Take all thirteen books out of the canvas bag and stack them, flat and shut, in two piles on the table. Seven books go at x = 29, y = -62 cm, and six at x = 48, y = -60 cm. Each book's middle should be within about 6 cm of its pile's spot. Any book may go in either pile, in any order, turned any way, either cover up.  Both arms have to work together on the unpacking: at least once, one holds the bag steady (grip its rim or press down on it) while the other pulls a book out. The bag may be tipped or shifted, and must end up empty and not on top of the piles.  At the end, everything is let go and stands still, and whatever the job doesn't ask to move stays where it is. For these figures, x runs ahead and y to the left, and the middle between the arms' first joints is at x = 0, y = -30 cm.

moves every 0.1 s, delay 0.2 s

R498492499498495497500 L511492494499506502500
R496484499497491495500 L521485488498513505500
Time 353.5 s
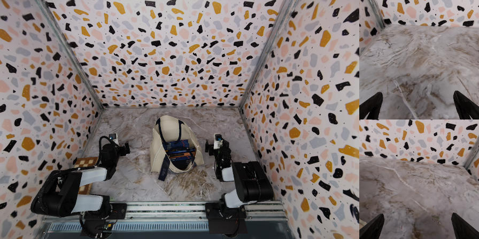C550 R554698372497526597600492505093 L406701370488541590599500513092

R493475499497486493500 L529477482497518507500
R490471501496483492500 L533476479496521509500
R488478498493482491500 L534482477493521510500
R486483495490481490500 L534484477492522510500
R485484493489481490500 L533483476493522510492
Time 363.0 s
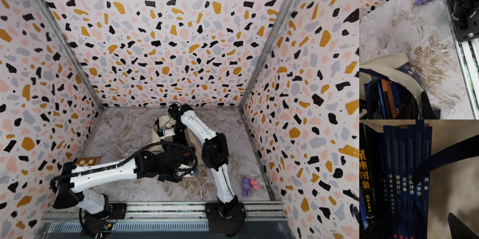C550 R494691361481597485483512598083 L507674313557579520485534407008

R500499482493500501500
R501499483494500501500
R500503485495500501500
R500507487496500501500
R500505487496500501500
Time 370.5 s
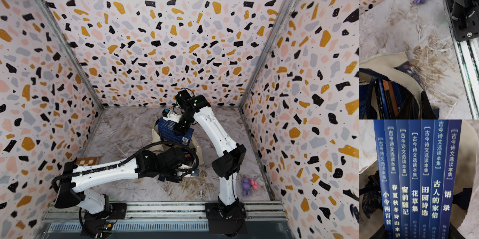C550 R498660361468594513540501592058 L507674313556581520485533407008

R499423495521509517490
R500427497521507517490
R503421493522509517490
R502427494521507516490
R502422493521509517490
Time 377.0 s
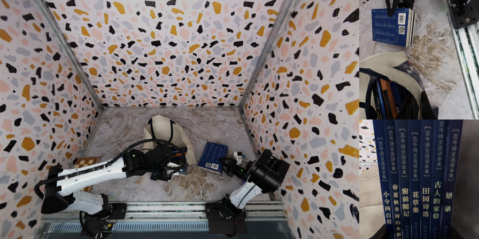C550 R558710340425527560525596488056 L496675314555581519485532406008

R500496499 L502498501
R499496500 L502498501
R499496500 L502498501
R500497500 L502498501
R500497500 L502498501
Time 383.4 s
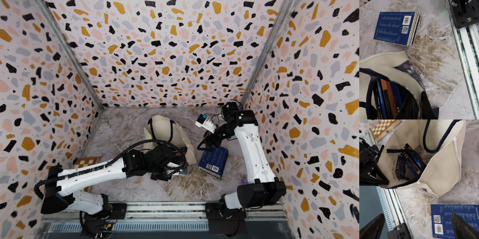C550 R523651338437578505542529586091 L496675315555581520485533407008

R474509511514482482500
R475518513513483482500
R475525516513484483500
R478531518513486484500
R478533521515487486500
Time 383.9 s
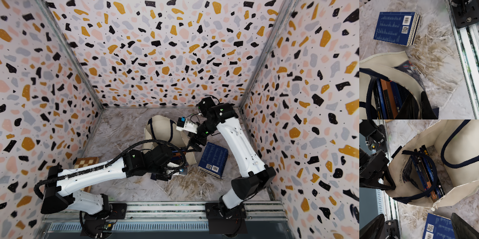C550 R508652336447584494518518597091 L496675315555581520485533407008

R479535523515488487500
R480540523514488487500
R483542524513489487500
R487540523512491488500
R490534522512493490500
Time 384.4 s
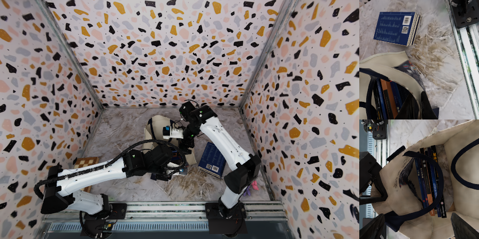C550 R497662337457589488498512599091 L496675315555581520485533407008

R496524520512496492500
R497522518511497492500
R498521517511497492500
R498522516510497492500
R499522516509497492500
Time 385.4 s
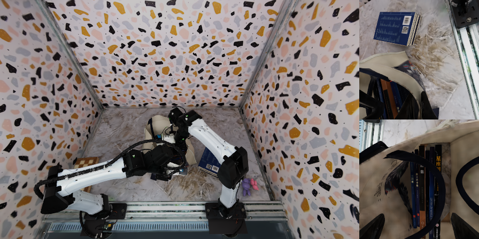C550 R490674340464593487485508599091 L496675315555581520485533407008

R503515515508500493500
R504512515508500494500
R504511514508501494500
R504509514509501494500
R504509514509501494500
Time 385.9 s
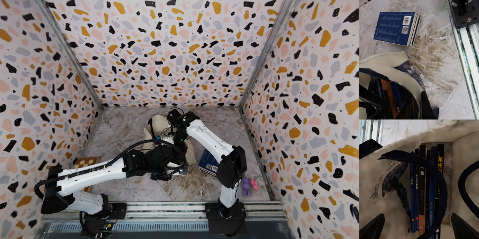C550 R489677340466593486483508598091 L496675315555581520485533407008

R504508512508501494500
R504506509506501495500
R504505507504501496500
R504503504502501497500
R502502502
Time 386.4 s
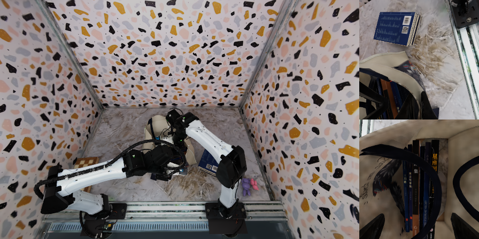C550 R490678343469595492483503599091 L496675315555581520485533407008

hold
hold
hold
hold
R500499498
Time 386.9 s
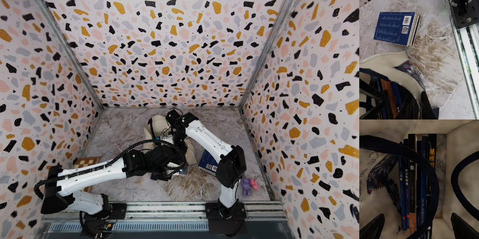C550 R491679344471596494484501599091 L496675315555581520485533407008

R500499498
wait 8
R500513498500500499500
R500526498500500497500
R500524499501500497500
R497520505504500499500
R496518510506501501500
R497521510505501501500
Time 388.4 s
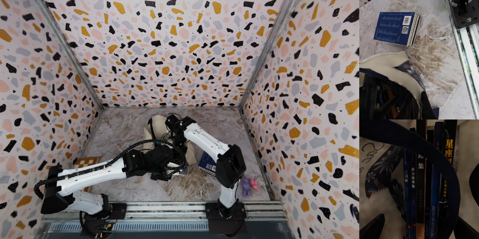C550 R491687340475596489484506598091 L496675315555581520485533407008

R497517510505501501500
R495511511506500501500
R496510511506500501500
R497510510505500501500
R498511509504501500500
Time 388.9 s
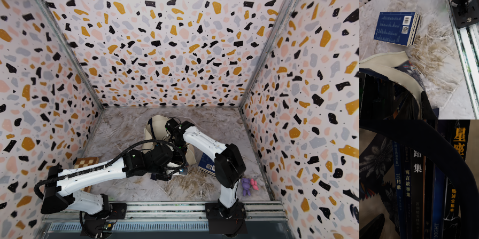C550 R491694341474596491484505599091 L496675315555581520485533407008

R498510509504501500500
R498510509504501500500
R498510508503500499500
R499508508503500499500
R499506507503500499500
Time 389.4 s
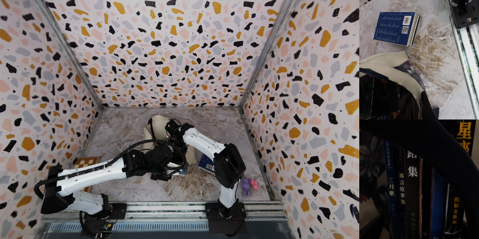C550 R490697341473596492484504599091 L496675315555581520485533407008

R500505507503500499500
R500504506
R500504506
R500504506
R500504505
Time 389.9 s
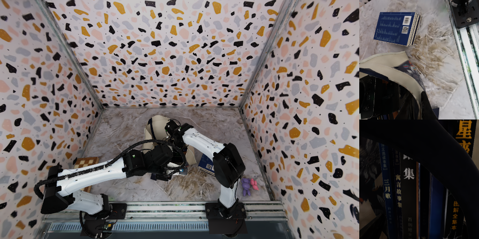C550 R490697342473596492484504599091 L496675315555581520485533407008

R501503503
R501502502
hold
hold
hold
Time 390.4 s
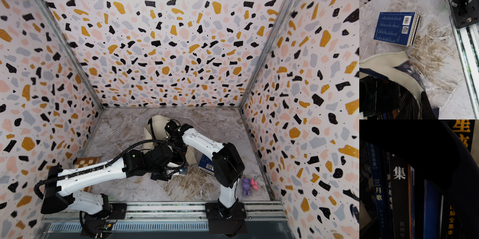C550 R490698343474596494484502599091 L496675315555581520485533407008

hold
R500499500500500500460
R500499500500500500460
R500499499500500500460
R500499499499500500460
R500500499499500500460
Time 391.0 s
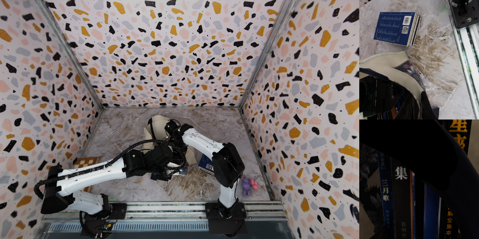C550 R490698344474596495484501599057 L496675315555581520485533407008

R500500499499500500460
R501487502499502501490
R501474505499505501490
R499468509500513503490
R497463510501520505490
R495460512503526508490
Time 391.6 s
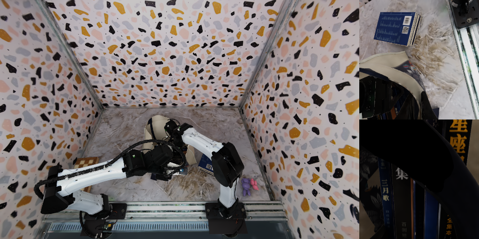C550 R490698344476597493486503599057 L496675315555581520486533407008

R493456513504530510490
R493445512504532512490
R494433511505533513490
R495419508504531516490
R494423505505523516490 L498500501
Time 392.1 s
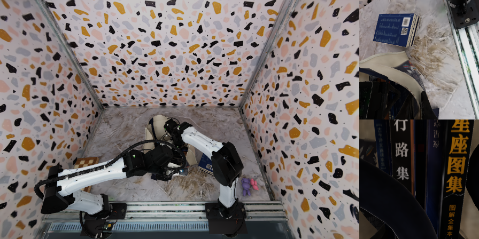C550 R491697346478598498512505599056 L496675314556581519484533407008

R496417503505520518490 L497501501
R497426502505516517490 L496502500
R499422501505516517490 L495502500
R500416499506516519490 L495502500
R499423497506512518490 L495503500
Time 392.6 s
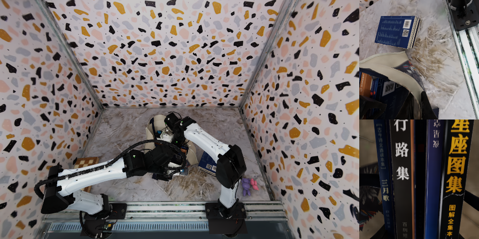C550 R491685348475597503537506593056 L497674314557580519484534407008

R499426496507510518490 L495503500499498502492
R501423496507509519490 L494503500499499503492
R504417496506511520490 L494503500499499503492
R503424496507509519490 L494503500
R503428495508508518490 L495503499
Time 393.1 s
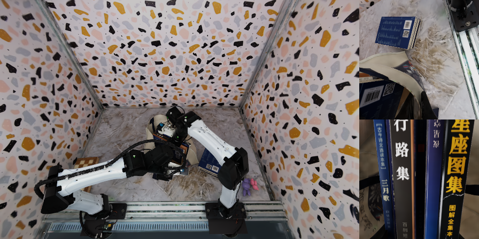C550 R492673348471595507548508587056 L497674314558580519485533407008

R503425495509508520490 L496503499
R504418497509510522490 L497502498
R503424498510509521490 L497502499
R503420498511509523490
R500428498512507522490
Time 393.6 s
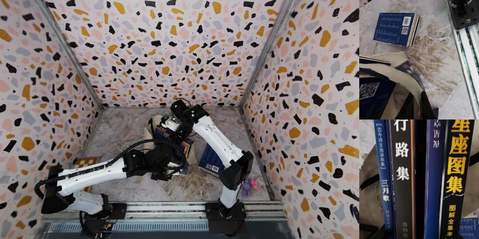C550 R495661348467594509557512581056 L496675315555581519485532407008

R502420500513508525490
R499428502515506523490
R502421502516508525490
R503415502517509527490
R501421501516507526490
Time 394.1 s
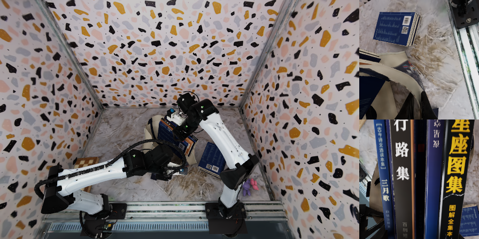C550 R499652347463592511565517574056 L496675315555581519485532406008

R497430501517504524490
R500430502516505525490
R506423503516508528490
R504424504517506527490
R502425506519506526490
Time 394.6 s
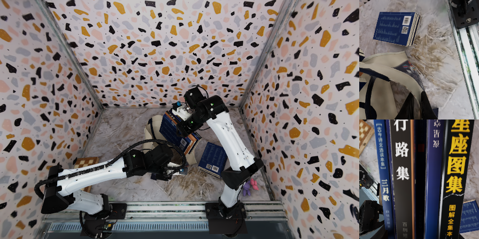C550 R504642347457589516572523565056 L496675315555581519485532406008

R505430510517506527490
R510431515514508529490
R515439524510509530490
R517448530509509528490
R515461528505506526490 L500499499500500499532
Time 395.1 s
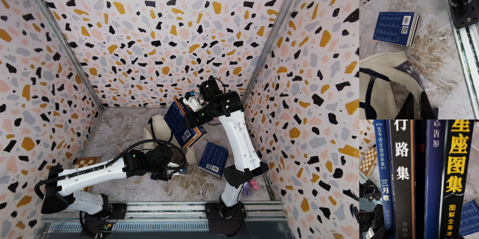C550 R510632354448581527577531556056 L496675315555581519485532407008

R512468526504503525490 L500499499500500499532
R511468524506502525490 L501499499500500499524
R511466521508501525490 L503498499
R512466519509500526490 L497487497
R511468520510499527490 L492477495
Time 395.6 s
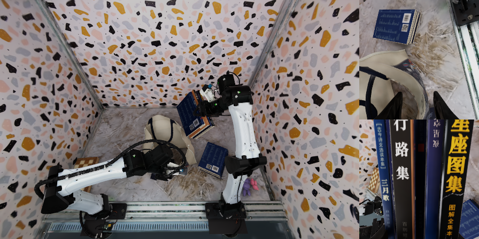C550 R523635368443576530581547535056 L495675315554582520485533407038

R511474521510499527490 L487466493
R512476524512498526490 L484459493500500497500
R511475525515498526490 L481461498501498497500
R512473526517498526490 L479469502501496498500
R511474524518498526490 L478477511502493499500
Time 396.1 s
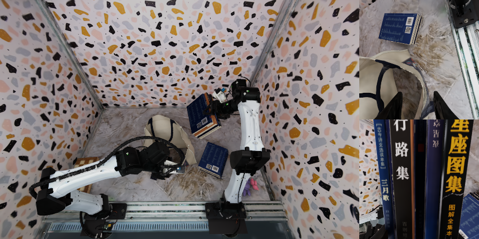C550 R536643374436572527576563516056 L492666314555581521486534407039

R511474522518499526490 L478481518503491499500
R509477521519500526490 L478482526505489498500
R508478521519501525490 L478481529506488496500
R507478522519502525490 L479480531507487495500
R507475524520503525490 L480479531508487495500
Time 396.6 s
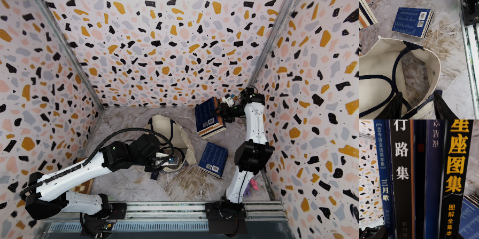C550 R547656381429565528568573503056 L484659321553579529496537407039

R506475525520504525490 L482479531508488495500
R506477526519505525490 L483478532508488494500
R505479527518506525490 L484476534509487493500
R505479528519506524490 L484473534510487493500
R505478529520506524490 L484471534511487493500
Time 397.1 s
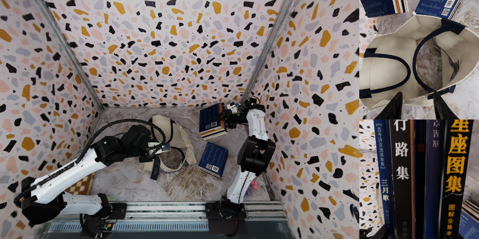C550 R555670386427559535559580490056 L475655333548576543513542410039

R505477530521506523490 L484471534511487493500
R505476531521505523490 L484472535511487493500
R505475531522504522490 L484472535511487493500
R505474530523502520490 L491477525509491493500
R505474528524501519490 L498482515507496494500
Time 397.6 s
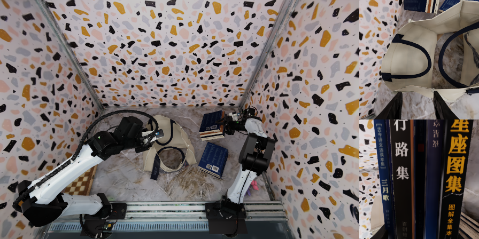C550 R560690392428553545544585472056 L466649348541570559532550419039

R503474526525499517490 L503487507505499496500
R503475525526498516490 L504489504504500496500
R501476523527495514490 L504490504503500496500
R501484520525495511490 L504490504503500496500
R500480515522495509490 L503491503503500497500
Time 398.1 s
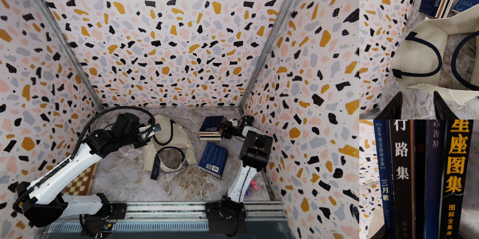C550 R563702396428545553532589468056 L464647351540567563535552422039

R500485511518495507490 L502493502502500498500
R500489509514496505490 L502494501
R501493508513496504490 L501496500
R501494506511497503490
R501496505509498503490
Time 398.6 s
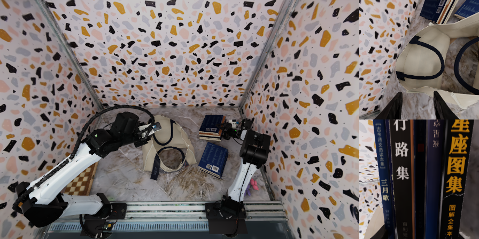C550 R563706399425534556527594480056 L465645352541564565537553424039

R500497504507498503490 L500502499
R500498503505498503490 L500502499
R500499503504499503490 L500502499
R500501502503499503490 L500502499
R500502501502499503490 L500502499
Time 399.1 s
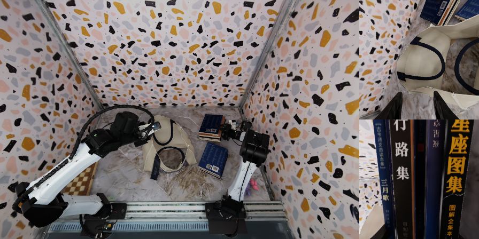C550 R563709400423530557527595487056 L465644352542564565537553424039

R500503501 L500502499
L500502499
L500502499
L500502499
L500502499
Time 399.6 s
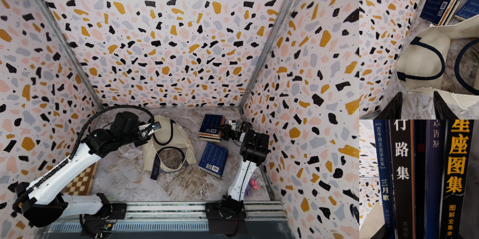C550 R564710400423527557526596489056 L465644352542564565537553424039

L500502499
L500502499
hold
hold
hold
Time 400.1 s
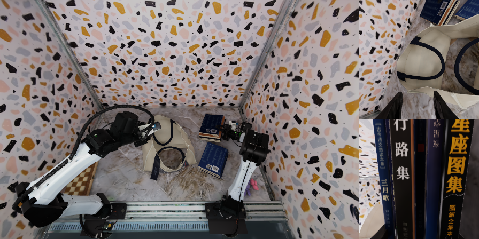C550 R564710400422526557525596490056 L465644352542564565537553424039

R499500500499501500537
R499500500499501500537
R499499500500500499530
R500494500
R500494500503499499500
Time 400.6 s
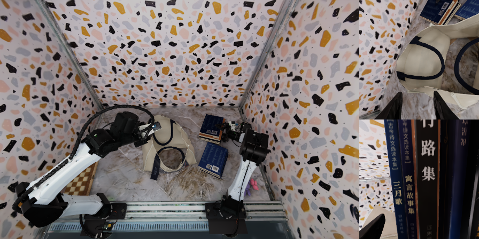C550 R563711400423528557524596486091 L465644352541564565537553424039

R500494500503499499500
R498496501501499492500
R496498501498499486500
R501500500496499480500
R507500499494500477500
R518501495493500476500
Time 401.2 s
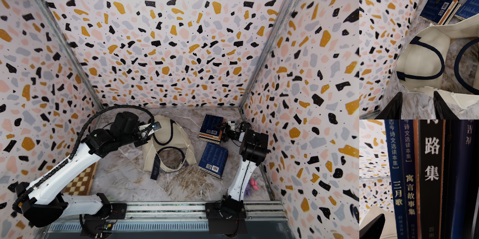C550 R563712400424532556529595485091 L465644352541564565537553424039

R528502492493501475500
R536502489494502476500
R541501488494502477500
R540501490496503480500
R535500492496503483500
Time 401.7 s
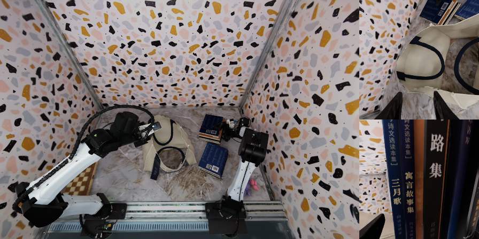C550 R565713398431554549551584479091 L465644352541564565537553424039

R528499494498503487500
R524499496499503490500
R523498497499503492500
R522498498499503492500
R523486496501502489500
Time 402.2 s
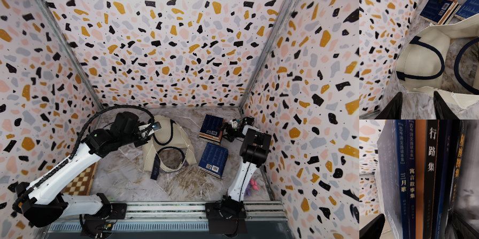C550 R569714396436560547558579478091 L465645352541564565537553424039

R522474494503501487500
R520454492506499484500
R518436491510497482500
R518425490512495481500
R519422487512494481500
